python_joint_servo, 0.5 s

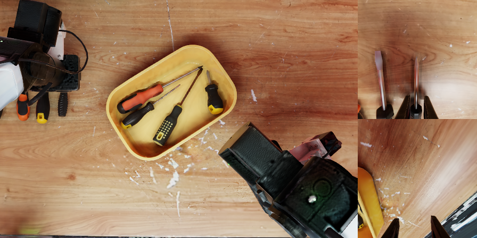R joints 50 78 60 -66 6 106, 176 -138 120, 17 0 -99, -84 -52 -15, 40. L joints -10 109 70 -40 -2 -10, 372 248 17, 17 1 -99, 0 -100 -1, 17. Camera 159 4 757, 17 0 -99, 1 -100 0
right.servo_j([0.873, 1.353, 1.054, -1.157, 0.108, 1.856])
right.gripper.move(0.040)
left.servo_j([-0.169, 1.907, 1.218, -0.704, -0.037, -0.177])
left.gripper.move(0.017)

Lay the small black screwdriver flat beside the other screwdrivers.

left.servo_j([-0.279, 1.778, 1.320, -0.923, -0.003, 0.017])
left.gripper.move(0.018)
